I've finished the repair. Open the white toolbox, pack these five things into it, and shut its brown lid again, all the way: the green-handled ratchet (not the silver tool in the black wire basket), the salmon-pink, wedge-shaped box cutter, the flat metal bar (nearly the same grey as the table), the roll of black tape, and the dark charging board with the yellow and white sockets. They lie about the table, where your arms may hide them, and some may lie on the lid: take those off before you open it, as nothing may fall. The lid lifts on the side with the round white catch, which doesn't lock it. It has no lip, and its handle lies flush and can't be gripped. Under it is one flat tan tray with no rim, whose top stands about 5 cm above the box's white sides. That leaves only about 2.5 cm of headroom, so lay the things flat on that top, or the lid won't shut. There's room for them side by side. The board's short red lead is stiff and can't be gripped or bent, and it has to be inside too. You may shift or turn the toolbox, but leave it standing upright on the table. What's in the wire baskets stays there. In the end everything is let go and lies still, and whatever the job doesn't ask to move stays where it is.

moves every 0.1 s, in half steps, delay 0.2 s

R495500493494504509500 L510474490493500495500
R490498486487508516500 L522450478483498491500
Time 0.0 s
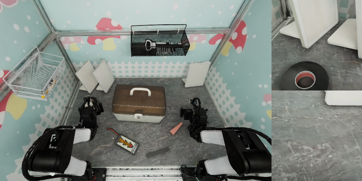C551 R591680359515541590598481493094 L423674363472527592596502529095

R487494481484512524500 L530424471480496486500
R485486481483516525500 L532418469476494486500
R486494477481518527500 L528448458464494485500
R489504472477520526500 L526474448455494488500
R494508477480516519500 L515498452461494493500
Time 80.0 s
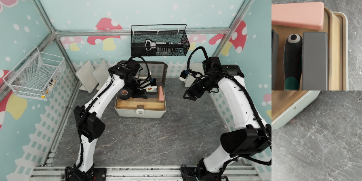C551 R573635355473592527567498574069 L513646357560580499496503400022

L505542497493504507490
L505532497495504505490
L504524499497504504490
L504524499
L504524499
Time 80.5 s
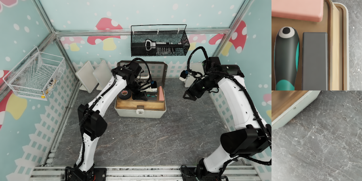C551 R573635355473592527567498574069 L513650357558581497495499400022

L504524499
L504522501496504501514
L502522500496502501512
L502518500496502501510
L502512500
L502506500
L500506500
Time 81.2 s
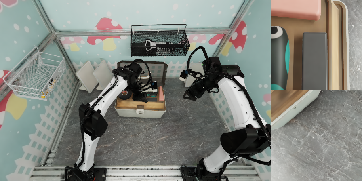C551 R573635355473592527567498574069 L513652356557582495493499400032

L500476500503498494500
L500446500508496491500
R482494521505502515505 L491422506509488483500
R466490541509506528505 L480398511510482475500
R453484557513508541507 L458394517505474470510
R446484566516510548505 L438388528502468466510
R453492559511508541500 L445402523502472468506
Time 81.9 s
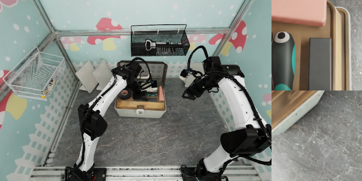C551 R570634358467589531568500573075 L512647358562579499498500400036

R453490561513508541500 L444418527498472467510
R452484565515508543500 L446430527496472467510
R457486557513508539500 L455436525497476469506
R455482559515508539508 L448434531500472467511
R452478563517508542508 L443432537502472466511
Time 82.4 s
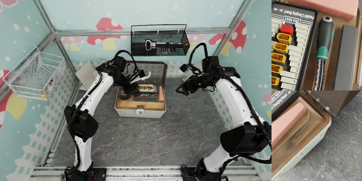C551 R564633366450577539571511569078 L500640366572569509519493402051

R455478559516506537505 L448434531504474468506
R453470561517506540505 L442434539504474468511
R452468563519506540505 L442436541504474468511
R451474556518506538500 L447436537503476470506
R451474560517504540500 L442438539504474468511
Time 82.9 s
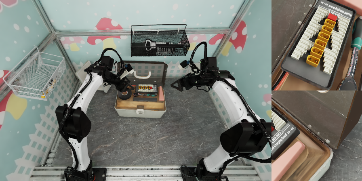C551 R558633375438562548573523564090 L487639376579558521537483409071

R450470564521504540500 L440436540504472468511
R456470563520504538500 L445438537505474470506
R457478574519502532500 L445434547506472468511
R454480585516500527500 L448432554506470467511
R460482574515500521500 L460434544505476470507
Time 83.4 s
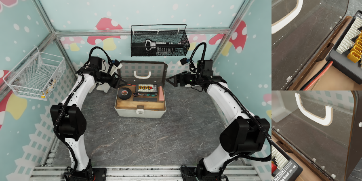C551 R553631384431547555572532562090 L476639385581549532549473417086

R464478577515500519500 L474442552507480475500
R469470574517500517500 L490450557506484479500
R471464574519500518500 L499462563505486483500
R474472552514498513500 L498468546504488487500
R478476531513496508500 L502466537506490489500
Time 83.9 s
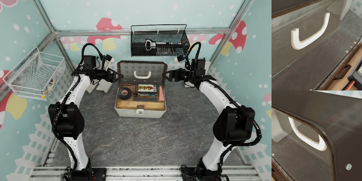C551 R549633397428538558570537561090 L471636396582539543556464425093

R481474517511496506500 L504462533508492491500
R481472513511496504500 L506462536509492494500
R482476511511496504500 L504468535507492495500
R482476511511496504500 L503470529507492495500
R484484509508496503500 L505470527509492495500
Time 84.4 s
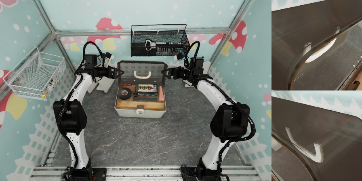C551 R549633400428536559569538561090 L471636402582535546557460429093

R491492506 L506470525509492497500
R497498504 L505468527509492497500
L504468525509492497500
L501468518510492500500
L498468512510494500500
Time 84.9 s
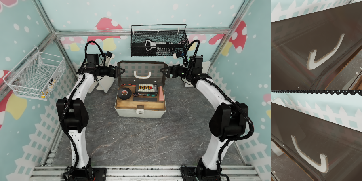C551 R547630401426532559567537564090 L473636406581534547558458430093

L498468510510494500500
L496468509510496500500
L497468508510496500500
L499472506510496500500
L499480504506498501500
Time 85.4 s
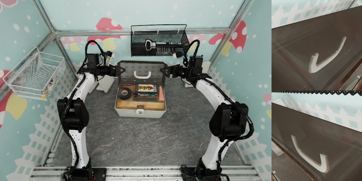C551 R547630401426532559567537564090 L473635406581533549559458431093

L500484500
L500488498
L501496496
L501504496
L501504496
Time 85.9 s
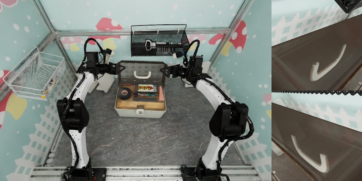C551 R547630401426532559567537564090 L473632408580531551560461430093

L501502496
hold
hold
hold
hold
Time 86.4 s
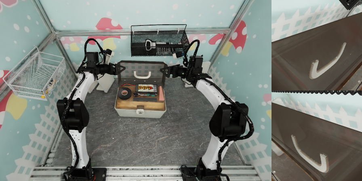C551 R547630401426532559567537564090 L473633407580533550560460431093

hold
R487502502 L513496498
R475502502 L525496496
R465500504 L533496496
R460496505 L533496498
R464492506 L531494497
R462492506 L540494495
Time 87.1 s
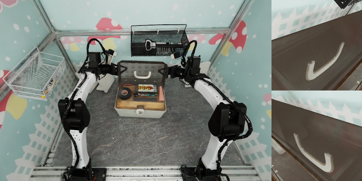C551 R543632401426534559568538563090 L476633407579534551561461431093

R465492502 L538494492
R466490498506494501500 L536494490503504494500
R466482484502492502500 L535484476499506494500
R464474471497492504500 L533476461495508495500
R463466457493492503500 L534466445489508496500
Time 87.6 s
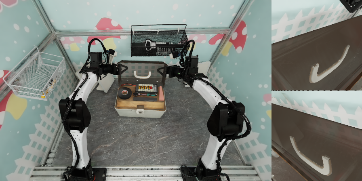C551 R543632402429535561570538560090 L476634409577534554564462433093

R464458441489490504500 L533458431485510495500
R461450422483490505500 L532452412481512495500
R460446406479488506500 L532450402479512492500
R460450395477488506500 L531456392477514492500
R458456391474488508500 L532464388475514492500
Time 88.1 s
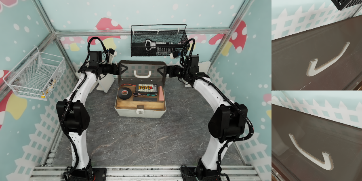C551 R542629397430539560571541557090 L476630402575539553566459437093

R459466387474488508500 L530474386473514491500
R459474385474488508500 L530482386471514491500
R460484383472486507500 L531494384469514490500
R460494383472486509500 L530502386469512490500
R462504384472486509500 L530514388467512490500
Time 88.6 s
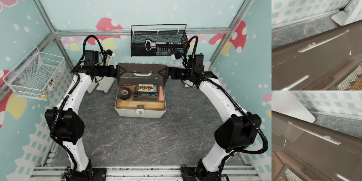C551 R541624383431547555572550548090 L475625387575545549566452442093

R461512386472486509500 L530522389467512490500
R462522392470486509500 L531532396467514490500
R464530396470486511500 L528538399467514490500
R464538402470486511500 L529546406467512490500
R466544407470486511500 L528552411467512490500
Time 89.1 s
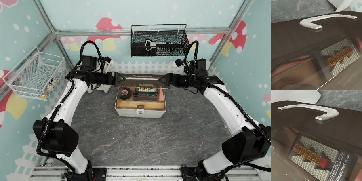C551 R540628368430554546571558539090 L474629371574552542567445450093

R468544419474486512500 L528552424470512489500
R468540429478486512500 L528550434472512489500
R470532440481488513500 L528542444478512488500
R471524448485488514500 L527534452482510489500
R471514456490488512500 L527524460486510487500
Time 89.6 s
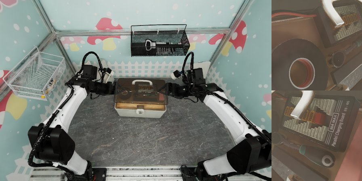C551 R540640357430562535571565527090 L473641360574559532568437461093

R472506461494488513500 L527516464490510486500
R474502465498488514500 L528512466492510486500
R474502465498488514500 L526512468492510486500
R473500467500488514500 L528508468492510486500
R473506467498488514500 L526514468492510486500
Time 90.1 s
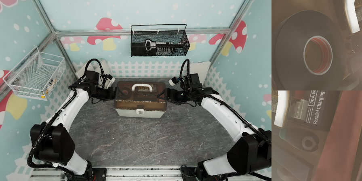C551 R539647354430564531571567522090 L473648357573562528568436465093

R473506467496488513500 L526514468490510486500
R473504467494488513500 L528514468488510486500
R473504469492486513500 L528514468486510487500
R473504469492486513500 L528512468486510487500
R488504467492486513500 L513514470486510487500
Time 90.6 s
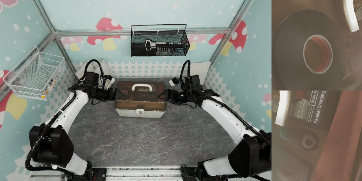C551 R539647354429563533570567523090 L473648357574561530568436463093

R500506465492486513500 L499514471486510487500
R512504466492488511500 L487512471486510487500
R524504468492488509500 L474512475486508487500
R536494470495490505500 L463500481487506492500
R547482476497494504500 L453490490489504494500
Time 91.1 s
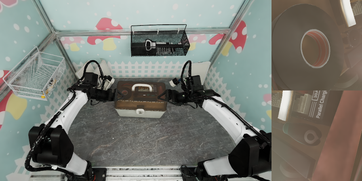C551 R541647351426561528566571524090 L472648354577558525564433462093

R554460479500494502500 L439466499492502497500
R560436482502492502500 L431448502
R542450483502492502500 L450462495
R520478477497492504500 L472486487492504497500
R501504472493492503500 L493508481491504496500
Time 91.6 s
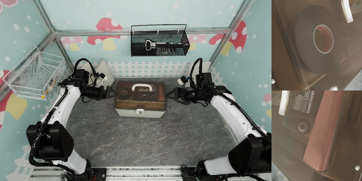C551 R553638352426560530567571524090 L461640356577558526563433462093

R496506477495492503500 L498508489491502496500
R495504483498494502500 L497506495494500497500
R495502485 L496506497494500497500
R496502489 L496504499
R499502492
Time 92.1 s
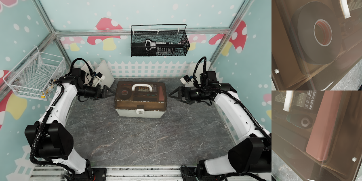C551 R553639350425560527566571524090 L461641354578558523562431463093

R499502494
R499500496 L498496502
L497496504
L497496504
L497496504
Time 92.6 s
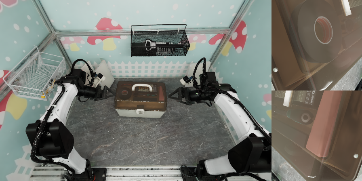C551 R553640349424560525565572524090 L461641354579558522561430464093

hold
hold
hold
hold
hold
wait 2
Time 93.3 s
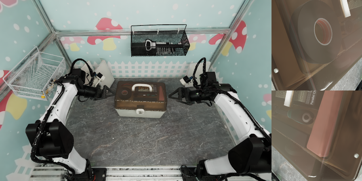C551 R553639349424560526565572525090 L461641354579558522562430464093

hold
hold
hold
hold
hold
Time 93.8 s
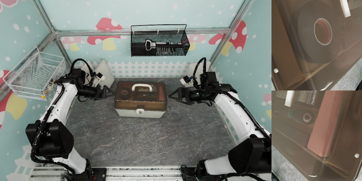C551 R553639349424560526565572525090 L461641354579558522562430464093

hold
hold
hold
hold
hold
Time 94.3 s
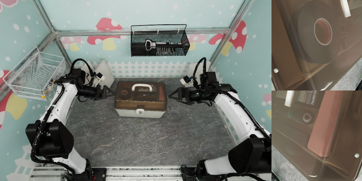C551 R553639349424560526565572524090 L461641354579558522562430464093

hold
hold
hold
hold
hold
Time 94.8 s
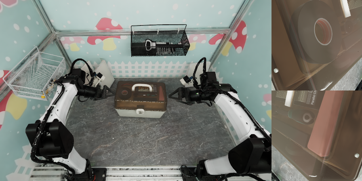C551 R553639349424560526565572524090 L461641354579558522562430464093

done
